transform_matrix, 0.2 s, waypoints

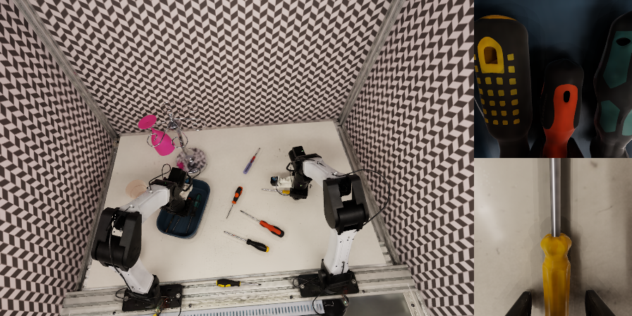R 353 -264 14, 0 -1 -100, 97 -25 1, 42. L 303 215 22, 8 -4 -100, -34 -94 1, 17. Camera -93 -8 993, 55 -1 -84, -7 -100 -3
right matrix: 0.252 0.968 0.004 0.353 0.968 -0.252 -0.008 -0.264 -0.007 0.006 -1.000 0.014; gripper: 0.042
left matrix: 0.938 -0.339 0.075 0.303 -0.337 -0.941 -0.036 0.215 0.083 0.008 -0.997 0.022; gripper: 0.017

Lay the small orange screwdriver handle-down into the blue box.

right gripper: 0.037
left matrix: 0.938 -0.338 0.075 0.303 -0.336 -0.941 -0.036 0.214 0.083 0.008 -0.997 0.022; gripper: 0.000
